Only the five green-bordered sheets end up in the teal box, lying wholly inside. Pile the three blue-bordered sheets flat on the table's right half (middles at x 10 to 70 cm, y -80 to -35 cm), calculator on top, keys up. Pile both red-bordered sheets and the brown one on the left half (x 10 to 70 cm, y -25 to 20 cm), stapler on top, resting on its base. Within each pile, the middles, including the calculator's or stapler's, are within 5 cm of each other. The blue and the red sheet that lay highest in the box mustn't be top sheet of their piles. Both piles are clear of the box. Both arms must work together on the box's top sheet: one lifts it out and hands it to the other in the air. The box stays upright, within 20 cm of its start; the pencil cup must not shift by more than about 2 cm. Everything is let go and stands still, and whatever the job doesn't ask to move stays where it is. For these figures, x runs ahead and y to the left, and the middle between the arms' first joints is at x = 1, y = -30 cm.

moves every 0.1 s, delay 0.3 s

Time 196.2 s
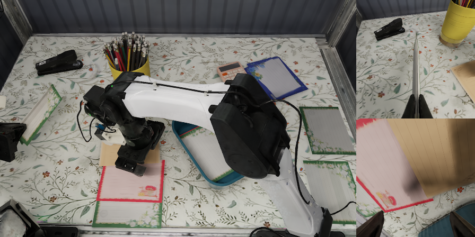C555 R476662332510599496535500594088 L404641346526551582596495472004

R496481497501501505500
R497490498
hold
R500503500
R500503501
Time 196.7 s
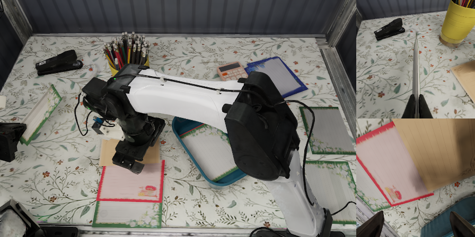C555 R475655331504600496537502593088 L404641346526551582596495472004

R500503501
R500503501
R500503501
R500503501
R500503501
R500503500
R500503500
R501508500500498499482
R502513499500496499482
R503518498500494499472
R505521497500493499482
R503520497500492500472
